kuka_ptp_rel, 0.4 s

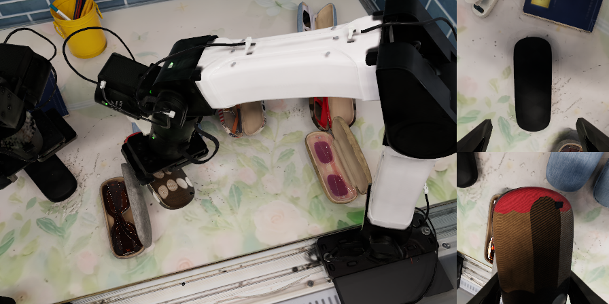R joints 59 100 77 -51 -2 39, 187 25 115, 7 27 -96, 36 -91 -23, 64. L joints -23 84 56 -50 -15 -52, 276 231 99, 28 16 -94, 50 -87 0, 88. Camera -143 -11 694, 50 -12 -86, -25 -97 -1

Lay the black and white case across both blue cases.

R: PTP_REL {A1 -5.04, A2 9.06, A3 15.42, A4 -8.07, A5 0.57, A6 -20.75}
R: GRIP(44.9)
L: GRIP(88.8)
